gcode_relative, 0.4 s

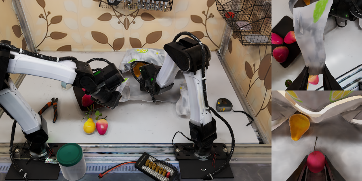R 411 -128 18, 85 0 -53, 1 -100 1, 36. L 167 36 110, 50 -25 -83, -46 -89 -1, 28. Camera -521 -55 756, 76 0 -65, 0 -100 0

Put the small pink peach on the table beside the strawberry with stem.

T1 G91 G1 X-0.7 Y0.1 Z16.1 A0.0 B0.0 C-0.1 S31.3
T2 G91 G1 X0.0 Y0.0 Z0.0 A0.0 B0.0 C0.0 S23.5
